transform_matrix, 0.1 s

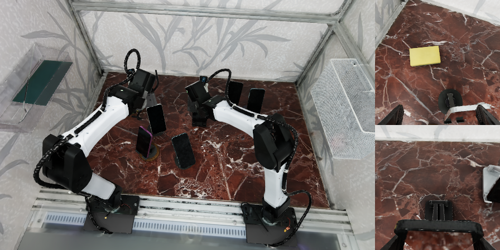R 440 -17 147, 73 3 -68, 3 -100 -1, 71. L 368 240 225, 63 24 -74, 37 -93 2, 82. Camera -179 12 898, 55 3 -84, 7 -100 1
right matrix: 0.685 0.034 0.728 0.440 0.016 -0.999 0.032 -0.017 0.729 -0.010 -0.685 0.147; gripper: 0.071
left matrix: 0.677 0.374 0.634 0.368 0.288 -0.927 0.239 0.240 0.677 0.021 -0.735 0.225; gripper: 0.082

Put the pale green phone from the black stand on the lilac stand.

right matrix: 0.686 0.035 0.727 0.440 0.020 -0.999 0.030 -0.018 0.728 -0.006 -0.686 0.144; gripper: 0.031
left gripper: 0.081
